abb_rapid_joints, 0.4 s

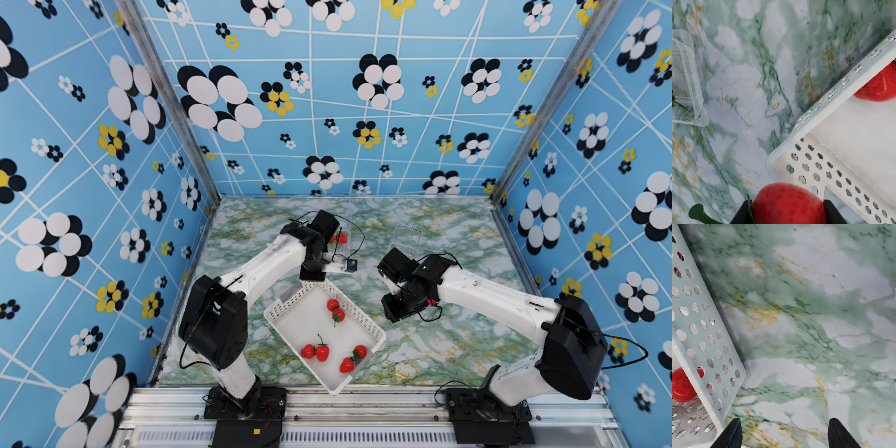R joints 46 88 65 -58 -2 22, 202 -86 115, 7 13 -99, 42 -90 -9, 47. L joints -31 96 78 -57 -5 65, 319 133 136, 25 -4 -97, -96 8 -26, 38. Camera -117 71 885, 63 1 -77, 0 -100 -1
T_ROB_R: MoveAbsJ [46.5,87.9,65.1,-58.4,-2.0,21.6], vmax, fine, tool0;
T_ROB_R: g_MoveTo 47.3;
T_ROB_L: MoveAbsJ [-30.9,96.4,78.1,-56.7,-5.2,64.6], vmax, fine, tool0;
T_ROB_L: g_MoveTo 38.2;

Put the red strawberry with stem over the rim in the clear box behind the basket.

T_ROB_R: MoveAbsJ [58.0,87.7,67.0,-52.6,-1.3,23.8], vmax, fine, tool0;
T_ROB_R: g_MoveTo 51.9;
T_ROB_L: MoveAbsJ [-28.1,104.8,89.0,-54.4,-2.5,52.8], vmax, fine, tool0;
T_ROB_L: g_MoveTo 34.8;
